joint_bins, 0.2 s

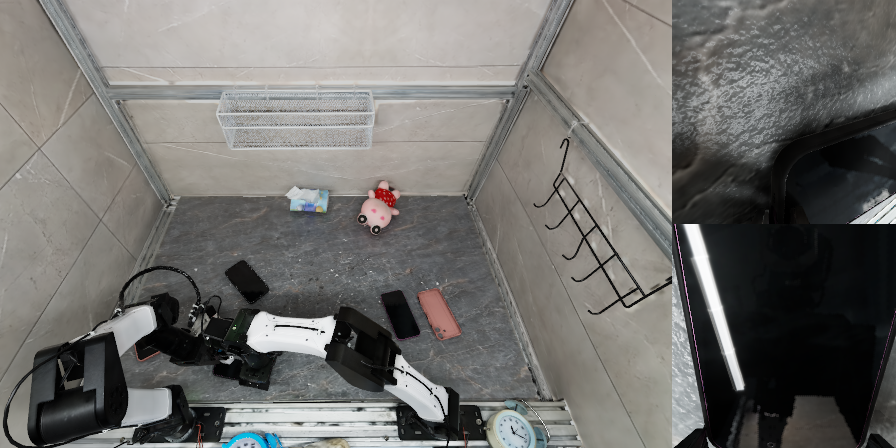R joints 74 131 106 -66 0 -6, 121 119 25, -1 0 -100, 99 -17 -1, 73. L joints 14 78 31 -56 29 26, 143 260 16, -8 -51 -85, -12 -85 52, 13. Camera -117 -57 888, 64 -1 -77, -1 -100 0

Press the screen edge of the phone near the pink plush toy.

128 128 128 128 128 128 201 128 128 128 129 128 129 0
